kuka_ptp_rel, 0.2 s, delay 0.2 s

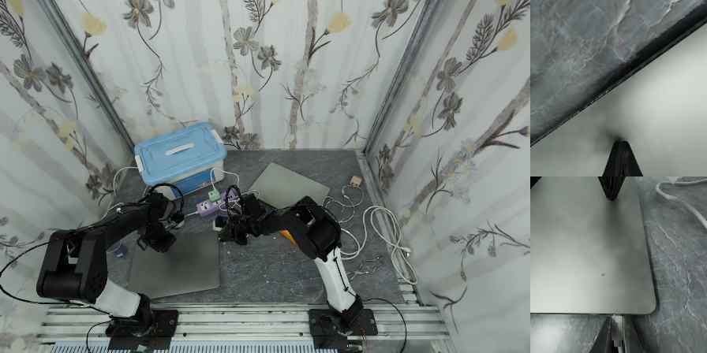R joints 40 124 66 8 -46 -42, 279 92 13, -13 83 -54, 99 16 0, 9. L joints -3 88 48 -51 1 24, 234 293 26, -3 1 -100, -49 -87 1, 0. Camera -127 -68 887, 63 0 -78, 0 -100 0

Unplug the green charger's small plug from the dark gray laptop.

R: PTP_REL {A1 -0.75, A2 -0.27, A3 -0.18, A4 -1.48, A5 0.15, A6 -6.52}
R: GRIP(0.0)
L: PTP_REL {A1 -0.02, A2 -0.21, A3 0.28, A4 -0.07, A5 0.28, A6 0.03}
